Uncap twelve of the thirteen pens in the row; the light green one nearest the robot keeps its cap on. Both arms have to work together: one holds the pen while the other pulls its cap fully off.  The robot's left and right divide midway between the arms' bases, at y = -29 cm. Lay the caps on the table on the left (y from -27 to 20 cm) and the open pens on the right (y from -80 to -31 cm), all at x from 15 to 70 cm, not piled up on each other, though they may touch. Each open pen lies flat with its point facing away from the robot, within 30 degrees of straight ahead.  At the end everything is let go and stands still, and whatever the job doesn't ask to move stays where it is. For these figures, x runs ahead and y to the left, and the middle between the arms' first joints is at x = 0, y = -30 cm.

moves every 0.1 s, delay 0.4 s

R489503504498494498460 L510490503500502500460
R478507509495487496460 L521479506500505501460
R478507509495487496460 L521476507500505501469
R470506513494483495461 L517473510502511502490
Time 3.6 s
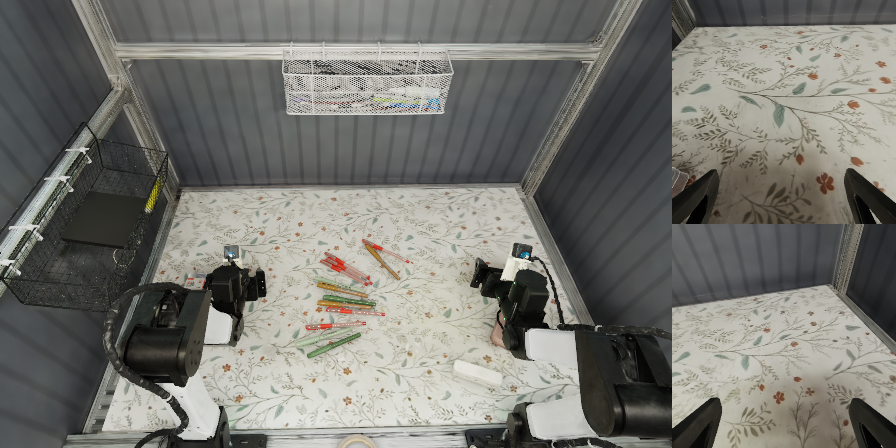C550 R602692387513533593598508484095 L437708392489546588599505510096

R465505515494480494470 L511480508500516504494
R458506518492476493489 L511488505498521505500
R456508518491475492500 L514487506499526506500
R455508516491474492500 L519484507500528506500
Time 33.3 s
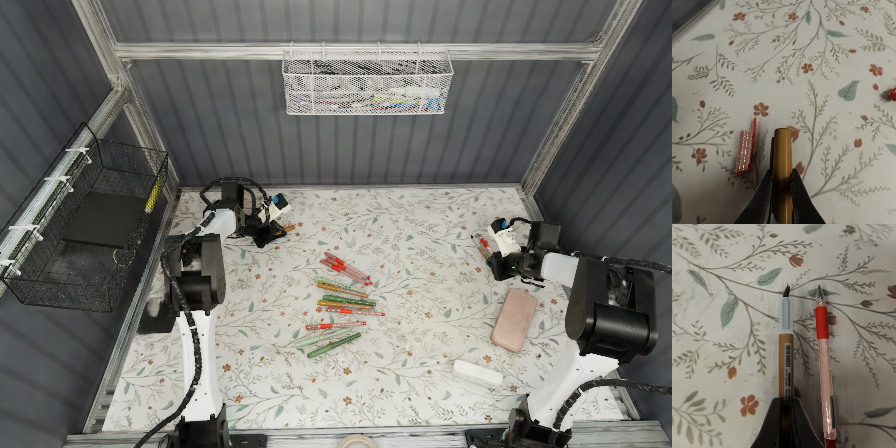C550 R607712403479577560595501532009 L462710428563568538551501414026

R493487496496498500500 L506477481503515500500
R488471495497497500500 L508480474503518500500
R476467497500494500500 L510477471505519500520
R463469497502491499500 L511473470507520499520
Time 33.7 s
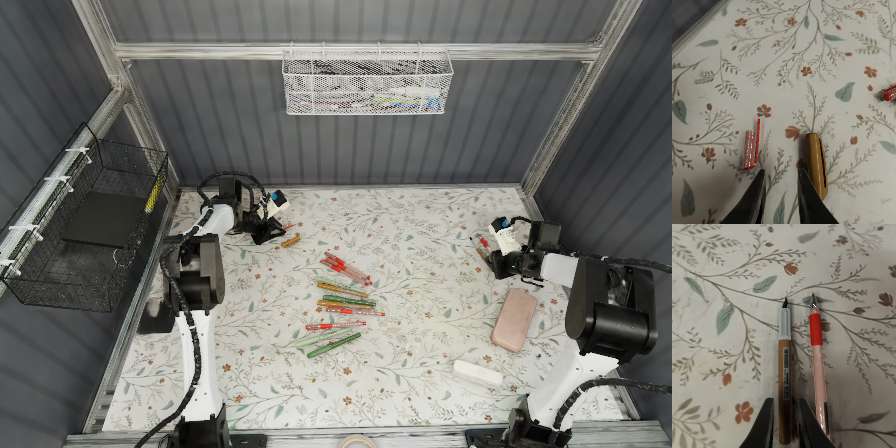C550 R607712403480577561595500532018 L462705428564568536547503412026

R452479495501489500500 L512471468509520499511
R464490494499492500500 L510476475507516499500
R466496492498493500500 L511482472506516499500
R464498490499493500500 L513486470505517499500
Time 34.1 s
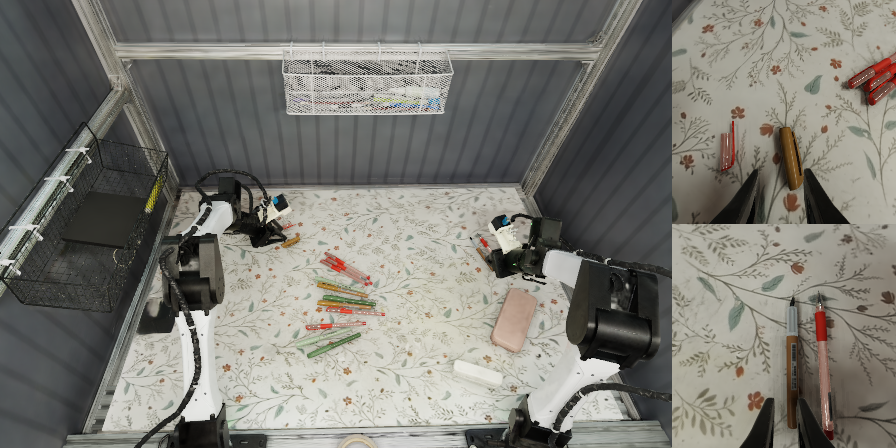C550 R603706402477577559594501535018 L463705421568569526533503406045

R457498489499491500500 L515486464505519499500
R464495492500493500500 L512485472504515498500
R467492495501493500500 L513484472505515498500
R465493495502493500500 L514484470505516498500
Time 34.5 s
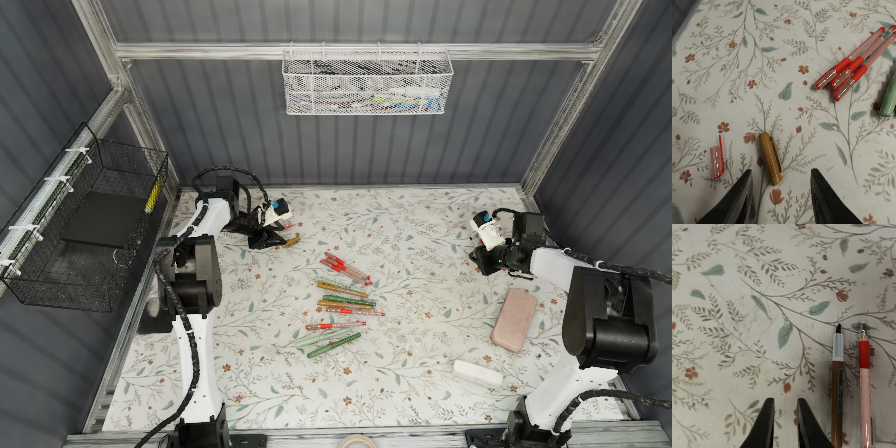C550 R591705401472578556590501543018 L465701414571568521519510402045

R458493493502491500500 L515485465505518499500
R465494494502493500500 L514485472504515498500
R466493496502493500500 L510487480503510498500
R465492497503494500500 L507489487501506497500
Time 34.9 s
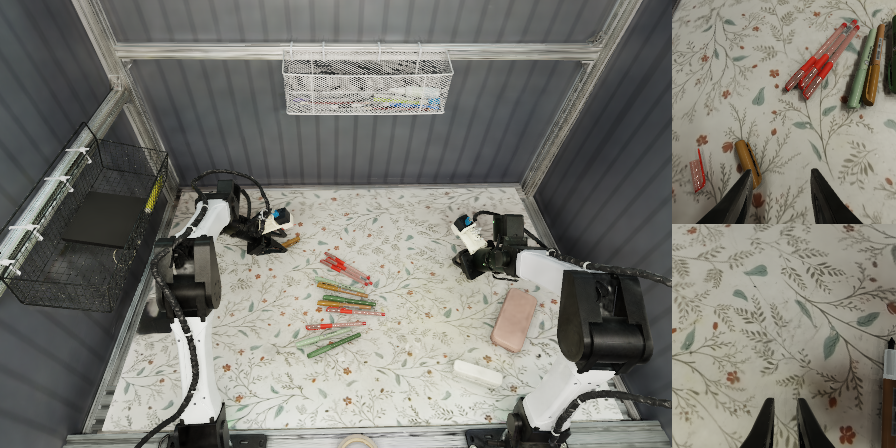C550 R580705399467578553586502551018 L467699407572568514506514401045

R458492496503492500500 L505490490500504497500
R465492497503493500500 L505490492500503497500
R467493497502493500500 L505490492499502497500
R465494498502493500500 L505490494500502497500
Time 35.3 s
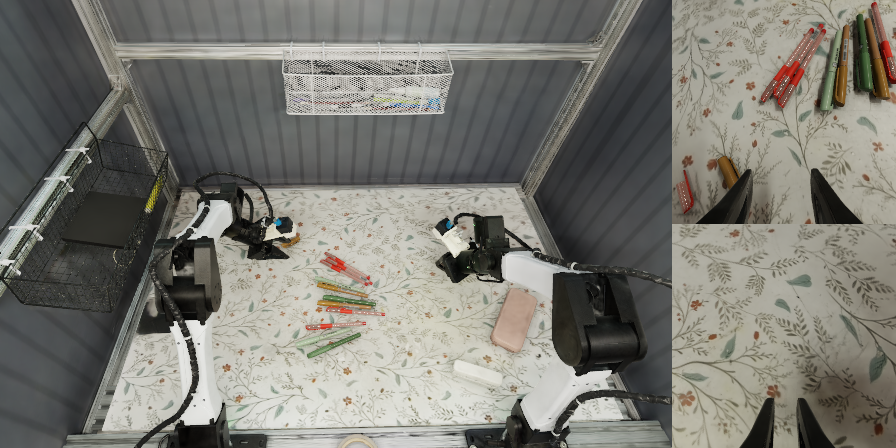C550 R568706397462578550581502558018 L469698402573568509495518402045

R458494498502492500500 L503492496
R464494500503493500500 L502496498
R465496502502494500500
R464497502502494500500
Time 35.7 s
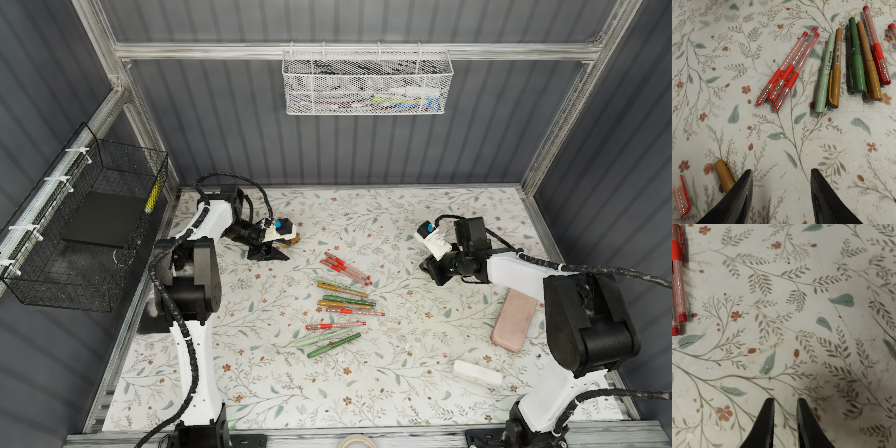C550 R557705394458578547576502565018 L470697401574567507494518402045

R457497501502492500500
R464496500502493500500
R464497500502493500500
R463497501502493500500
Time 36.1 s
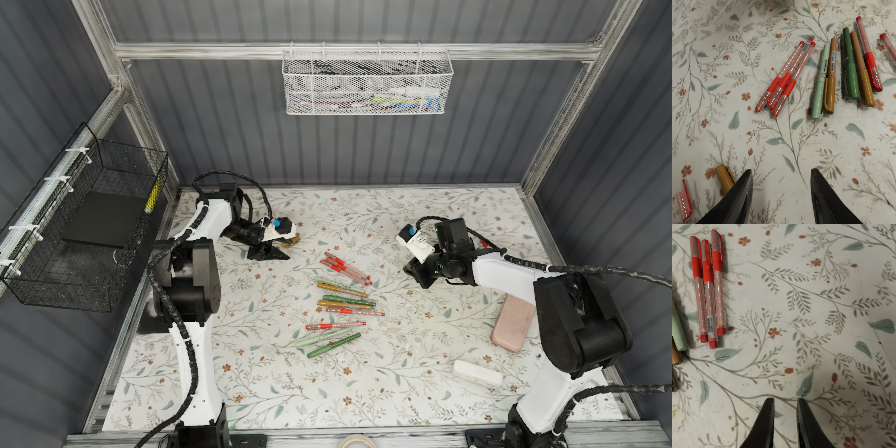C550 R546705393454577544570501571018 L470695400575565507493518402045

R456498500502492500500
R463498499501493501500
R468501499501494501500
R474503501501495500500
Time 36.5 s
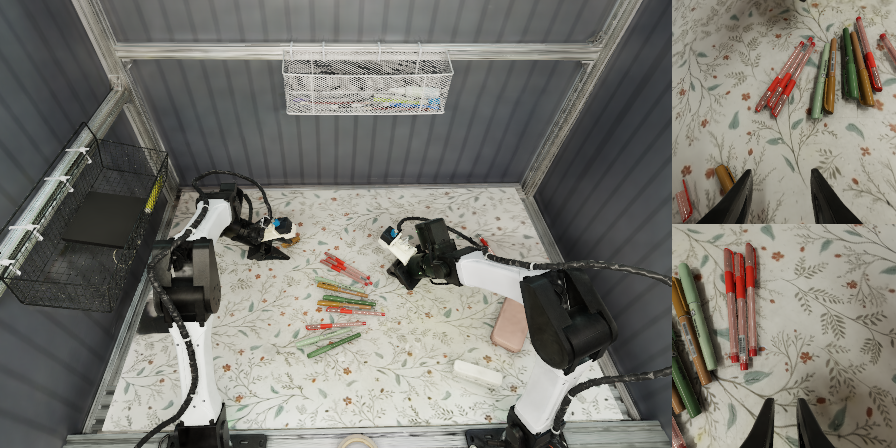C550 R535705391451577541564500577018 L470695400575565507493518402045

R473505501501495500500
R472504499502494500500
R475502500502495501500
R482499502502497501500
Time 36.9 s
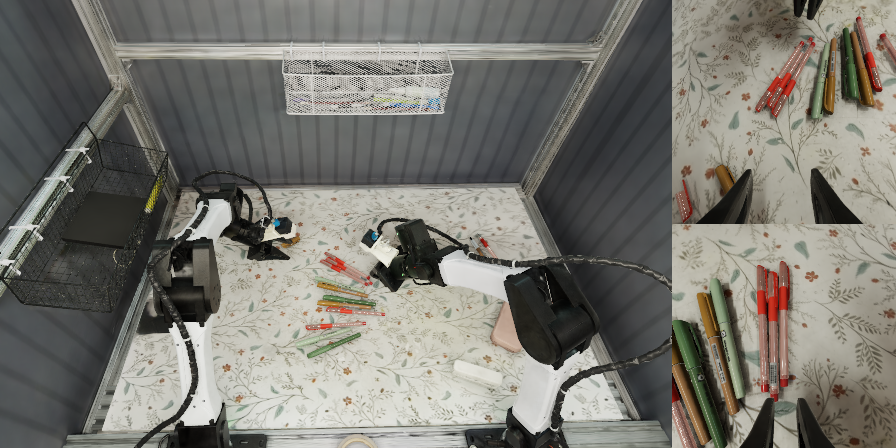C550 R525706390448577537558500581018 L470695400575565507493518402045

R487501504
R489502504
R489505503
R489507502501498500500
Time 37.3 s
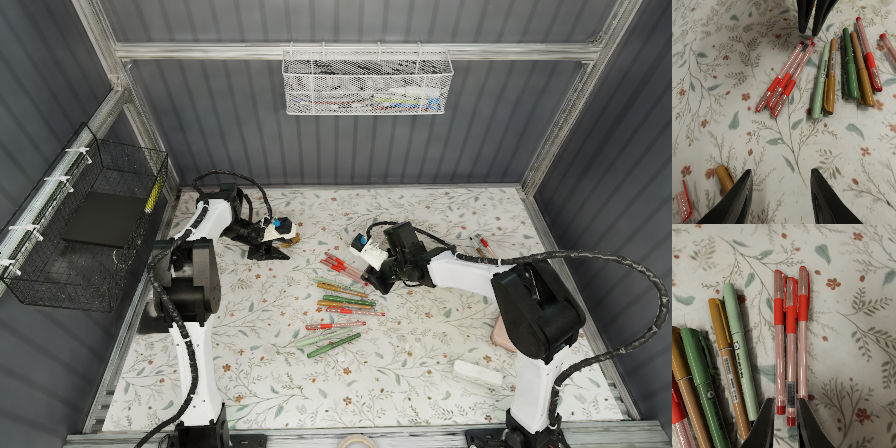C550 R519708389446577534554500584018 L470695400575565507493518402045

R490508502
R490507501
R491504501
R492501501
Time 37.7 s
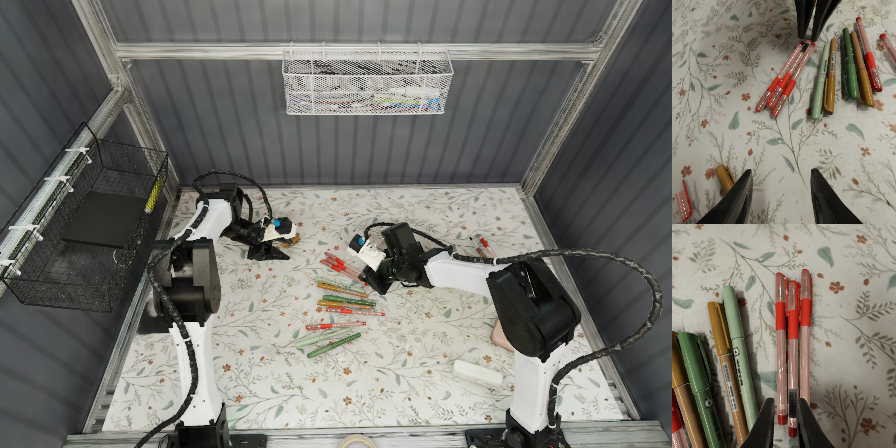C550 R518710389446577535554500584018 L470695400575565507493518402045

R493500501
R493501501
R494501500
R494501501
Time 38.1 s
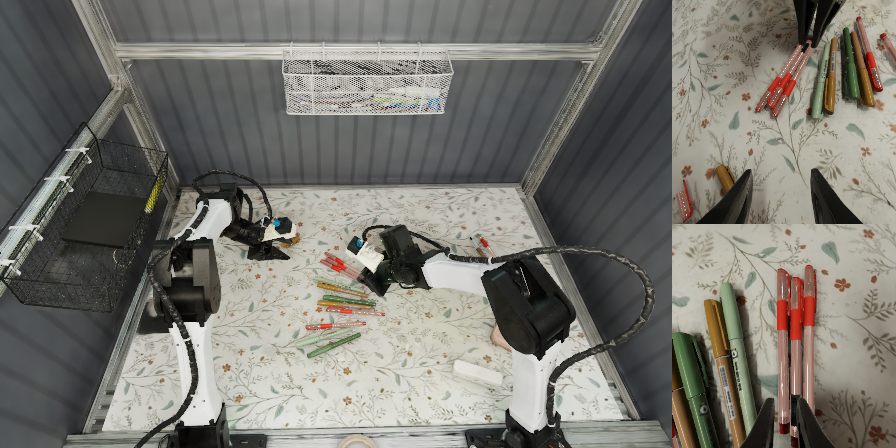C550 R517711389446577534554500584018 L470695400575565507493518402045

R494500501
R496499502
R497498502
R499498501
hold
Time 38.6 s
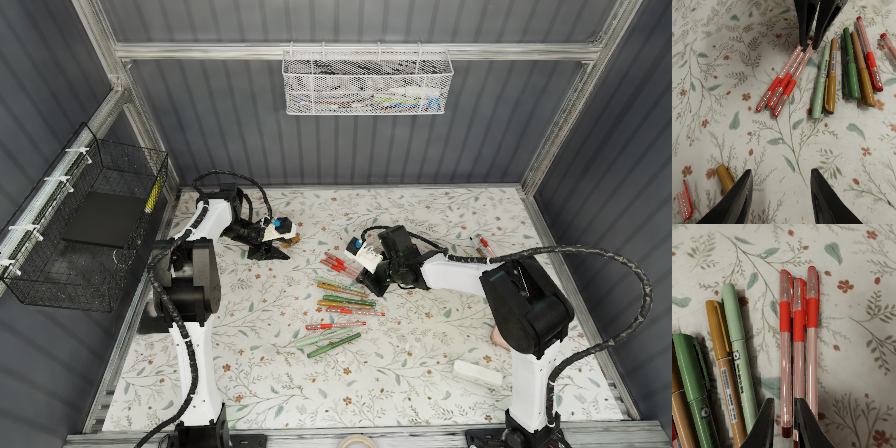C550 R516712389446577534553500585018 L470695400575565507493518402045

hold
hold
R497500499
R494499499501499500500
